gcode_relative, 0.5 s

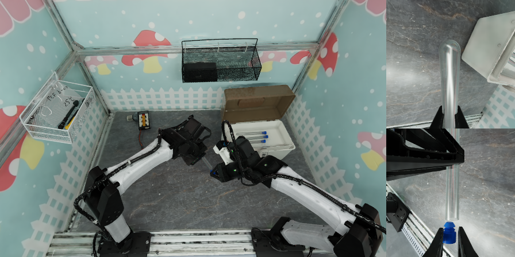R 214 -57 190, 23 63 -74, 44 -75 -49, 14. L 292 -8 191, 25 -42 -87, 46 -74 49, 13. Camera -108 29 884, 62 0 -78, -1 -100 -1

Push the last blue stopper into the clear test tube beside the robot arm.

T1 G91 G1 X1.8 Y0.9 Z0.1 A0.0 B0.0 C0.0 S0.0
T2 G91 G1 X-0.1 Y0.2 Z-0.1 A0.1 B0.1 C0.0 S0.0
